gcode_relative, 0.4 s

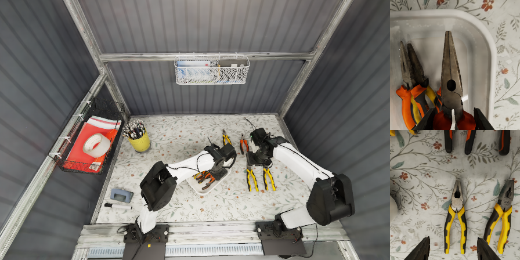R 293 -236 113, 18 -1 -98, 0 -100 1, 51. L 253 -35 91, 16 -14 -98, -80 -60 -5, 40. Camera -89 76 884, 62 -1 -78, -2 -100 -1

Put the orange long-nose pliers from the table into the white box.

T1 G91 G1 X0.0 Y0.0 Z0.0 A0.0 B0.0 C0.0 S51.8
T2 G91 G1 X-4.5 Y7.0 Z-28.8 A1.6 B1.0 C-0.6 S0.0
